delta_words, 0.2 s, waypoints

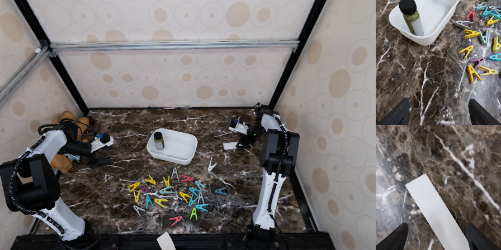R 269 836 594, -40 90 18, 40 0 92, 76. L -346 740 449, 67 72 19, 26 1 -97, 74. Camera 883, 0 77 64, 100 0 0

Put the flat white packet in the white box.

R right 6 up 7 near 2 tipnear 3 ccw 13 tipright 7 close 7 L right 0 tipaway 0 open 1
